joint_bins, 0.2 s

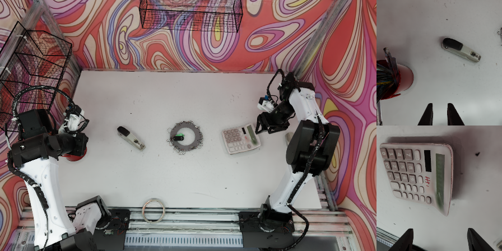R joints -9 112 92 -78 -14 -24, 334 -319 105, -11 27 -96, 21 -93 -29, 60. L joints 25 55 65 -70 18 31, 218 344 238, 56 -10 -82, -18 -98 0, 15. Camera -123 -5 932, 50 0 -87, 1 -100 1

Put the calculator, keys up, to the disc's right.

137 106 124 129 146 140 167 128 128 128 128 128 128 45
